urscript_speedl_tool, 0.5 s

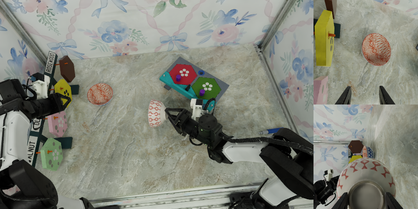R 33 720 336, -75 22 62, 22 97 -8, 49. L -370 671 372, 27 73 62, 91 -40 7, 38. Camera 853, -2 88 47, 100 2 0

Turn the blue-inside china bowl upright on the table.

speedl(in_tool([0.000, 0.000, 0.000, 0.00, 0.00, 0.00]), a=5) # right
rq_move(237) # right
speedl(in_tool([-0.051, 0.081, 0.016, -0.33, -0.05, -0.27]), a=5) # left
rq_move(149) # left
